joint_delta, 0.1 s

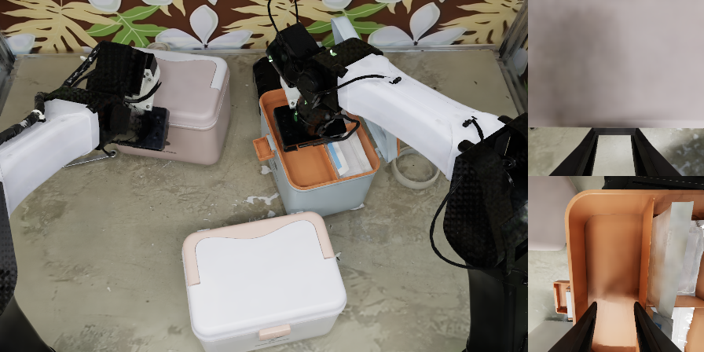R joints 32 117 102 -59 4 17, 395 -63 127, 28 8 -96, 25 -97 -1, 49. L joints -15 99 71 -28 -2 -5, 426 194 124, 53 -10 -84, -19 -98 0, 42. Camera -98 16 789, 54 -2 -84, -3 -100 0

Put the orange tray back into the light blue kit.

R500501505497491499499 L497505506487505507489
